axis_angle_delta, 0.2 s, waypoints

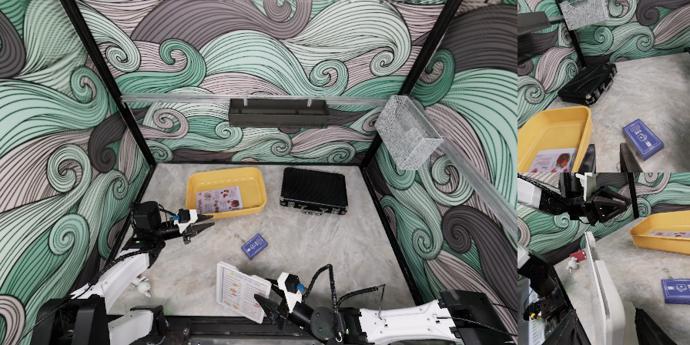R 85 -20 174, 52 85 -11, 80 -53 -29, 51. L 279 158 214, 35 -93 -14, -92 -30 -26, 19. Camera -76 -2 852, 67 0 -74, 1 -100 1

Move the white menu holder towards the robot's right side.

right position: 0.1 -0.5 -1.0; rotation: -0.93 -0.10 -0.36 0.8; gripper: 5.0
left position: 0.0 0.0 0.0; gripper: 1.8
